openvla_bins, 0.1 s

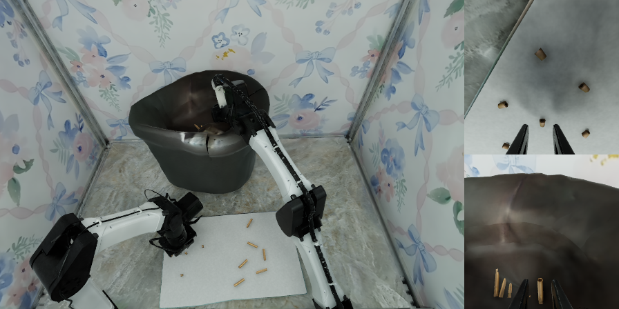R -44 -154 864, -40 -31 86, 88 -38 27, 24. L -164 312 857, 4 66 75, 74 -52 43, 25. Camera 876, -4 -66 -75

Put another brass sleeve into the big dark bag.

128 128 129 128 128 128 69 128 128 128 128 128 128 70
